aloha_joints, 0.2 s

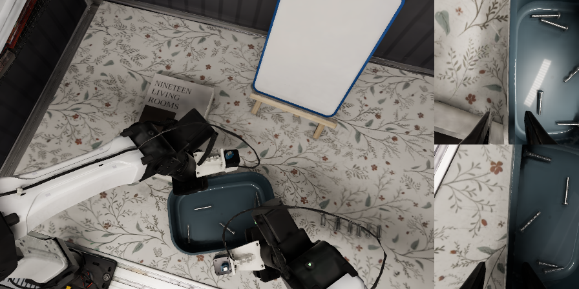R joints 47 78 44 -40 -11 -70, 154 -85 59, 2 33 -94, 87 46 18, 40. L joints -35 99 66 -44 13 29, 267 69 63, 4 -33 -94, -91 -41 11, 36. Camera 136 -5 750, 31 8 -95, 27 -96 0
[-0.612, 1.721, 1.153, -0.776, 0.231, 0.505, 0.41, 0.813, 1.370, 0.777, -0.706, -0.194, -1.227, 0.44]

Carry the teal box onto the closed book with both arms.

[-0.612, 1.721, 1.131, -0.763, 0.239, 0.504, 0.40, 0.806, 1.375, 0.781, -0.708, -0.216, -1.244, 0.43]
